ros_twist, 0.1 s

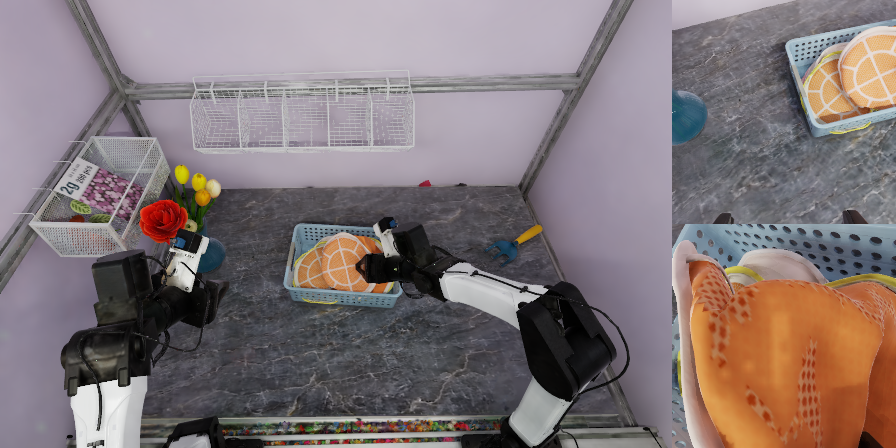R 394 -38 112, 50 54 -67, 35 -84 -41, 59. L 238 276 312, 73 -28 -62, -35 -94 1, 52. Camera -101 49 892, 63 0 -78, -2 -100 -1

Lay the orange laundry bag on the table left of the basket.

right_twist: {linear: {x: 0.031, y: -0.007, z: 0.050}, angular: {x: 0.00, y: 0.00, z: 0.00}}
right_gripper: {position: 0.053}
left_twist: {linear: {x: 0.000, y: 0.000, z: 0.000}, angular: {x: 0.00, y: 0.00, z: 0.00}}
left_gripper: {position: 0.052}
